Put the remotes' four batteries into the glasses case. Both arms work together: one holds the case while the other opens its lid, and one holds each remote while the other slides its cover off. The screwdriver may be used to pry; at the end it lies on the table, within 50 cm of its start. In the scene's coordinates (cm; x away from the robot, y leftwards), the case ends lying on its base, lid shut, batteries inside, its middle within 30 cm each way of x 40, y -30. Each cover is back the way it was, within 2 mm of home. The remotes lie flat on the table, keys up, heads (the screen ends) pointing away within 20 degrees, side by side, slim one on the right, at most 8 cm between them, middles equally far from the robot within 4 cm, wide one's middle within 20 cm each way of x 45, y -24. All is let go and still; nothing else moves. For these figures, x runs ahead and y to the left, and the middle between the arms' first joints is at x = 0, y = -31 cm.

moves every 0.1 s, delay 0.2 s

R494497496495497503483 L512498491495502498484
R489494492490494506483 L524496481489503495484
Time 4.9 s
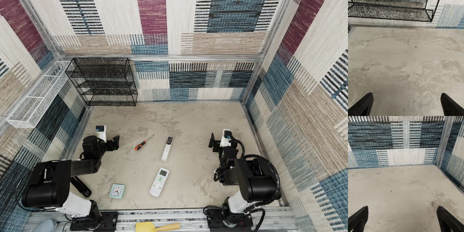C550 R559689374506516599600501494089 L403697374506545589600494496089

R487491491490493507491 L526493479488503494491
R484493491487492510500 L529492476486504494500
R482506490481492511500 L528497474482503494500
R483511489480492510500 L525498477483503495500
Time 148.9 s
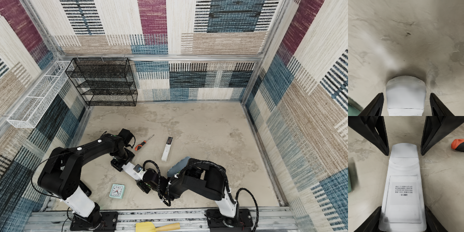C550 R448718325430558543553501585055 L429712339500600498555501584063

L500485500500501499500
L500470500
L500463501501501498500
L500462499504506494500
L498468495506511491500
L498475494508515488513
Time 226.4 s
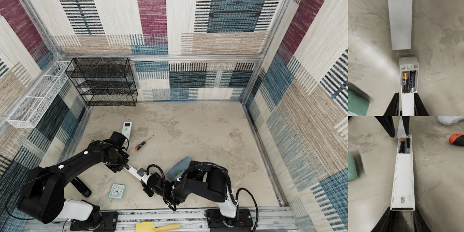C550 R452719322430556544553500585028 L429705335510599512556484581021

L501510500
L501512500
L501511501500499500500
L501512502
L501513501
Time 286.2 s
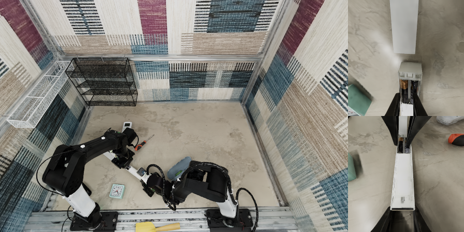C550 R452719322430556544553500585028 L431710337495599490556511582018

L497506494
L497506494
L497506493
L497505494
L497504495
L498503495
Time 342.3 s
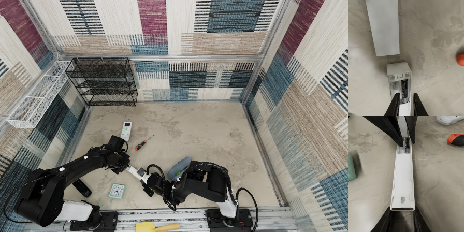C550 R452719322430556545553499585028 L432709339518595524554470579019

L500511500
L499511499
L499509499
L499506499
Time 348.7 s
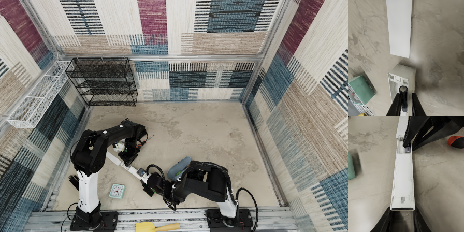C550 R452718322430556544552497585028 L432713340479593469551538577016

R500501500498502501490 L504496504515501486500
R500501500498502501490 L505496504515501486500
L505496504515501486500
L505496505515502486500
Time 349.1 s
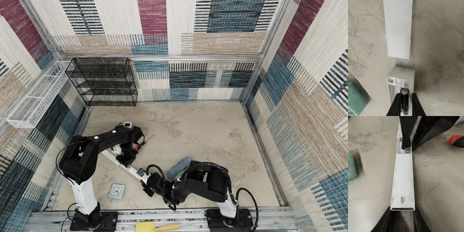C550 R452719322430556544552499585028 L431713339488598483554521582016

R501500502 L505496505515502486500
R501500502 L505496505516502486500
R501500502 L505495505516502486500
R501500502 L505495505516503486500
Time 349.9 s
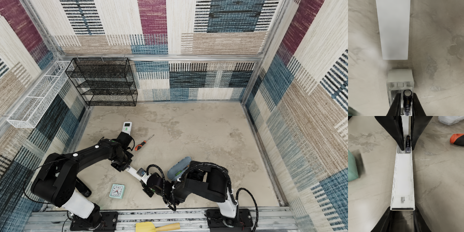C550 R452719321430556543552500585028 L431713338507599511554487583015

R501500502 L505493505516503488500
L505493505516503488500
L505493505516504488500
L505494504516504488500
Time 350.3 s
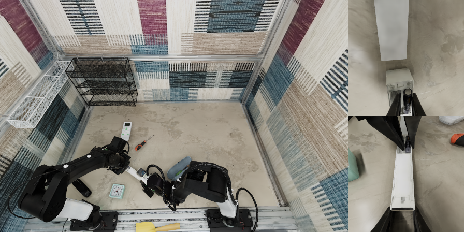C550 R452719321429556543552500585028 L430712338517595526551469580015

R501500502 L505494504512504491500
R501500502 L505495504508504494500
R501500502 L505495504505504496500
R501500502 L505495504504504496500
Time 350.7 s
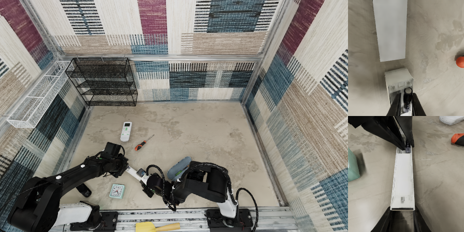C550 R452719321429556543552500585028 L430712338522591534549459577015

L505495504504504497500
L505495504504504497500
L504496504504503497500
L504496504503502497500
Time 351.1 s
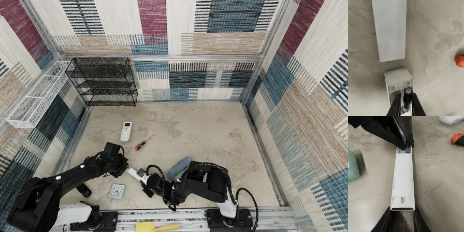C550 R452719321429556543552500585028 L430712338523591535550458576015

L504496504503502498500
L503496504
L502496503
L501497502
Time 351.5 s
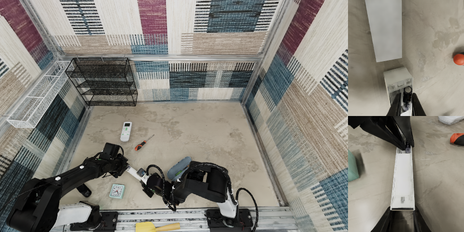C550 R452719321430556544553500585028 L431712338526590536550456574015

L500498502
hold
hold
L497499503
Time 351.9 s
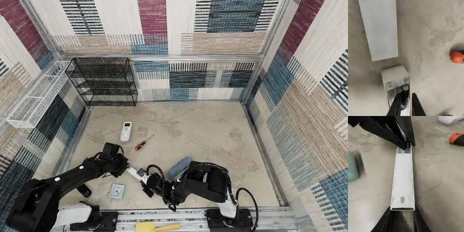C550 R452719321430556544553500585028 L431711338527589536551455574015

L495499504
L493499506
L492499506
L495499505
L498499504
L501500503
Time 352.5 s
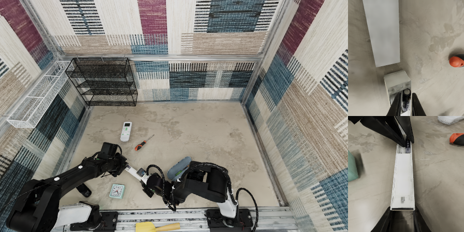C550 R452719321430556544553500585028 L429711339526589537550455574015

L501500503
L500499504
L500498503
L500498502
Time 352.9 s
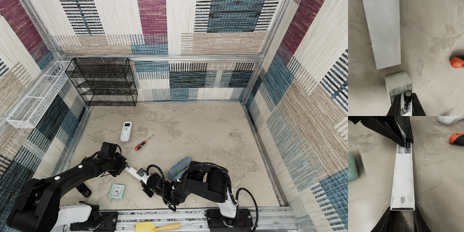C550 R452719321430556544553500585028 L429711340526589537551455574015

hold
hold
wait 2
L500500500499499500491
L500500500499499500491
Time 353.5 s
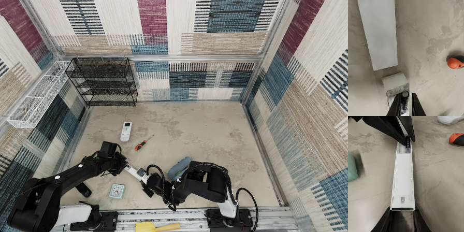C550 R452719321430556544553500585028 L429711340526589537551455573015

hold
R498500498
R498500497
R498500497
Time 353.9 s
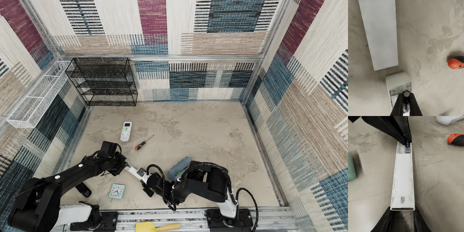C550 R452719322430556545554499584028 L429711340526589536550455574009

R498500498
R498500498
R498500498
R498500498
R499500498
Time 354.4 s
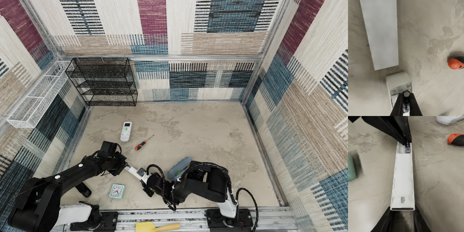C550 R452719322430556545554499584028 L429711340526590536550456574009

R499500498
R499500498
R499500498
R499500498 L500497500
R499500498 L500494500
R499500498 L500491500
R499500498 L500489500
R499500498 L500479500
R499500498 L500470500
R498500498 L499475498
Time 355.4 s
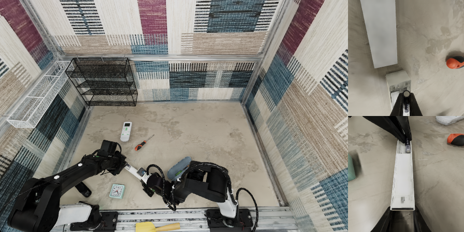C550 R452719322431556545554499584028 L429709340526590536550456575009

R498500498 L498489493
R498500497 L497503488496501501500
R498500498 L497506489496501501500
R498500498 L498504491
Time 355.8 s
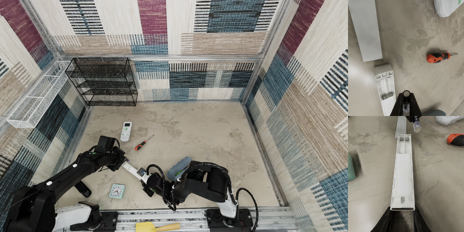C550 R452719322431556545554499584028 L429701342527588539549453573009

R498500497 L499504492
R498500497 L499503493
R498500498 L499503494
R498500498 L499503495
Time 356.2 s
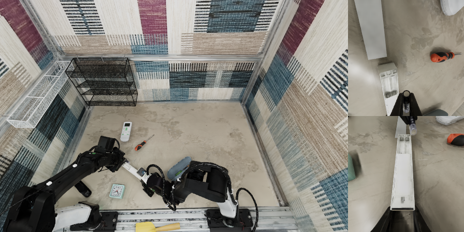C550 R452719322431556545554499584028 L429702341526589538549454574009

R498500498 L499504496
R498500498 L499503498
R498500498
R498500497
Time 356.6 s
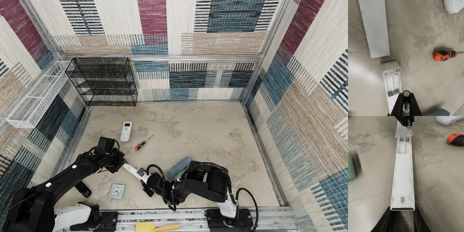C550 R452719322431556545554499584028 L429702340527589537550455574009

R498500498
R498500498 L509497505500507502500
R498500498 L518493510500515504500
R498500497 L527489516501521506500
R498500497 L532484521503525506500
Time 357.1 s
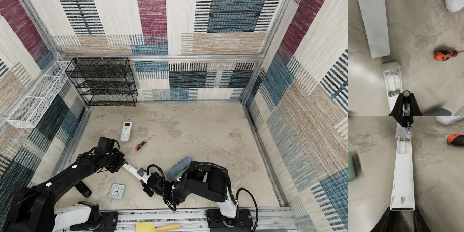C550 R452719322431556545554499584028 L430703340527590534554457572009

R498500498 L532483520503526506500
R498500498 L531485518502526506500
R498500498 L531486516502527506500
R498500498 L532486515502527506500
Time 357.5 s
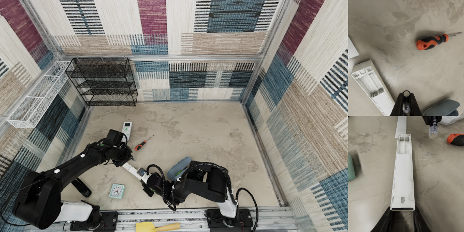C550 R452719322431556545554499584028 L439699346530591529573459555009

R498500497 L532487512502527506500
R498500497 L533488510502527506500
R498500497 L533490506502527506500
R498500498 L534492504501527506500
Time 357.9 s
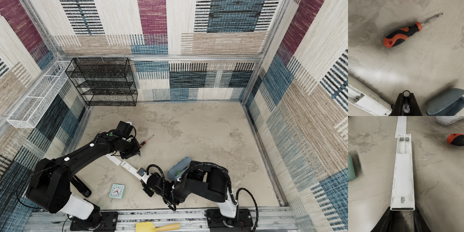C550 R452719322431556545554499584028 L449695351532592523587462532009

R498500498 L534493501501528506500
R498500498 L534493500502528506500
R498500497 L534494496502527506500
R498500497 L535495495502527506500
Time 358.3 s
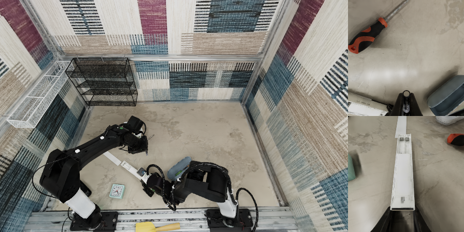C550 R452719322431556545554499584028 L461693352532594514594467503009

R498500498 L535496493502527506500
R498500498 L535497492502527506500
R498500498 L534498489502527506500
R498500497 L534499488502527506500
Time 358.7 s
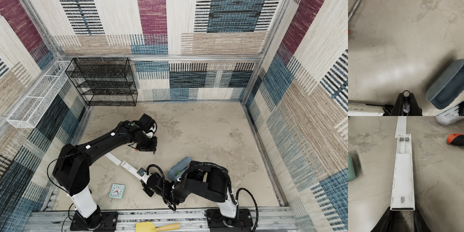C550 R452719322431556545554499584028 L471691351531595508594471479009

R498500498 L534500486503527506500
R498500498 L534500486503526506500
R498500497 L534500485503526506500
R498500497 L534500486503526506500
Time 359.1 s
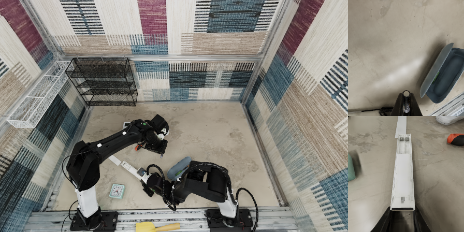C550 R452719322431556545554499584028 L483691346529596502585475454009

R498500498 L534501486503525506500
R498500497 L531503487503523505500
R498500497 L525503489502519505500
R498500498 L519504491501513504500
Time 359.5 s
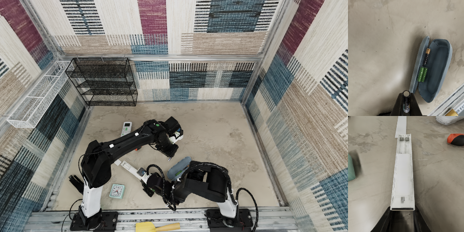C550 R452719322431556545554499584028 L495691342526596498571479432009

R498500498 L516505494501508504500
R498500498 L514505494501504503500
R498500497 L513505495501503503500
R498500497 L512504496501502502500
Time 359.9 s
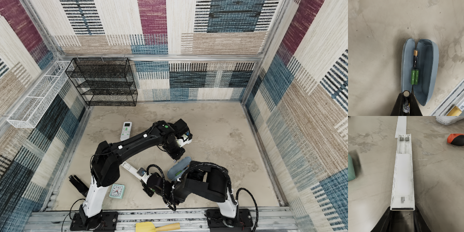C550 R452719322431556545554499584028 L500692340524597495563481425009

R498500497 L511503498
R498500498 L511503499
R498500498 L511504499501501502500
R498500498 L511504498
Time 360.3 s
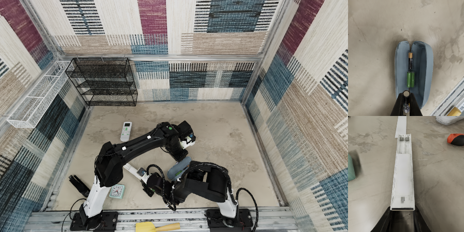C550 R452719322431556545554499584028 L504692339523597495561481423009

R498500497 L508504498
R498500498 L505502499
R498500497 L503502501
R498500497 L503502501
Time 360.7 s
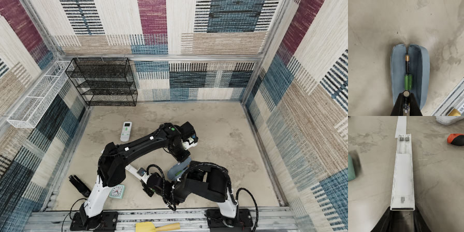C550 R452719322431556545554499584028 L505693338523597495560482422009

R498500498 L503502501
R499500498 L503502501
R499500498 L503502501
R499500498 L502501500
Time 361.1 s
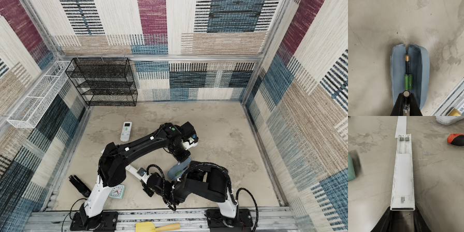C550 R452719322431556545554499584028 L506693338522597495560482422009

hold
hold
hold
hold
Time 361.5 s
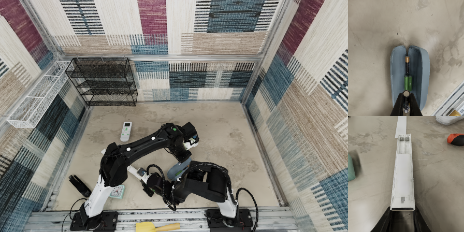C550 R452719322431556545554499584028 L506693338521598496561483422009

hold
L505511502497500500500
L509521505495500499500
L509522504494500499500
L507522501495500499500
L509516501497500498500
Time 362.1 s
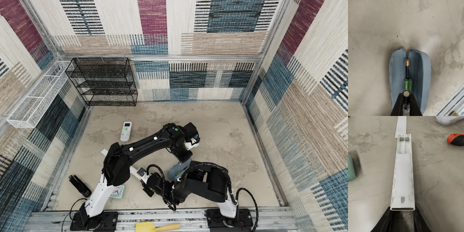C550 R452719322431556545554499584028 L508700339519598492561482423009

L510511502498500496500
L508509502498500496500
L507509501498500497500
L506509500499500497500
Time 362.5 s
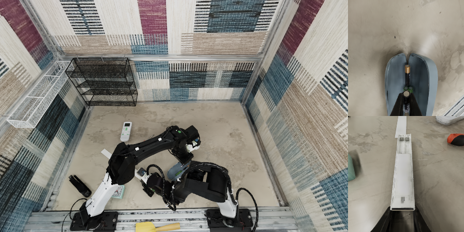C550 R452719322431556545554499584028 L509703339520598491561480423009

L505511499
L504512499
L502514499
L501515498
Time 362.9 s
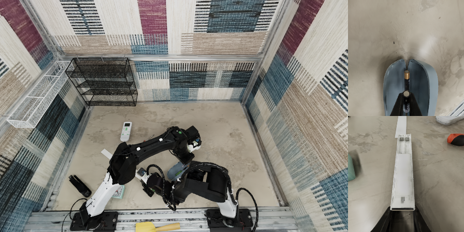C550 R452719322431556545554499584028 L511705340522597492561480423009

L501514497
L500511497
L499509497
L499507496
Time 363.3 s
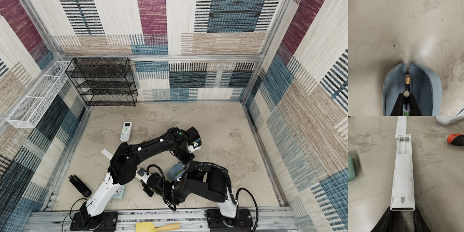C550 R452719322431556545554499584028 L511707340522597492561480423009

L499507496
L499507496
L499505497
L500502498
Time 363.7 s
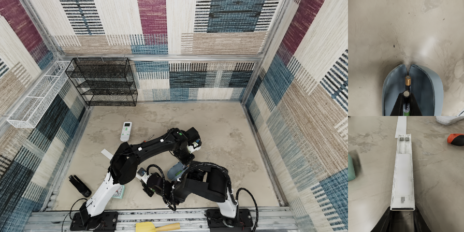C550 R452719322430556545554499584028 L511708339522597491561479424009

hold
hold
hold
hold
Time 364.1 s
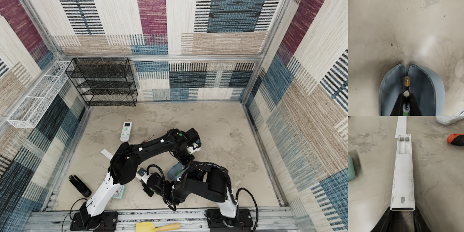C550 R452719322430556545554499584028 L511708339522597490561478424009

L499500501500500500507
L499500501500500500507
L500500500500500500505
hold
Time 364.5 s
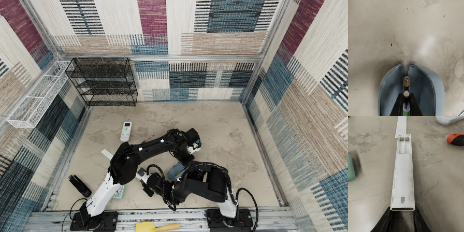C550 R452719322430556545554499584028 L511709339522597490561478424015

hold
hold
hold
hold
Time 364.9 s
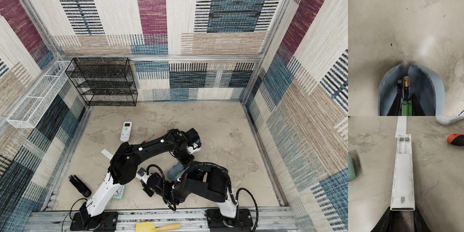C550 R452719322430556545554499584028 L511709339522597490561478424015

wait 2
L496483503
L493466505501500498500
L482453508502500498500
L472442512503500496500
L461447516503496497500
L456458516503492498500
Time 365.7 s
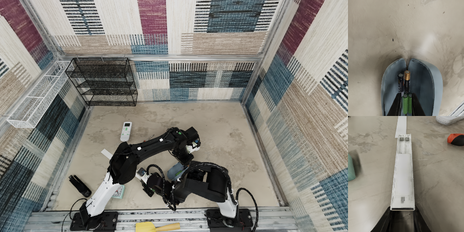C550 R452719322430556545554499584028 L508704340521597489562478424015

L453476513501490501500
L455490513499487503529
L457494516500484503529
L465491516501485502515
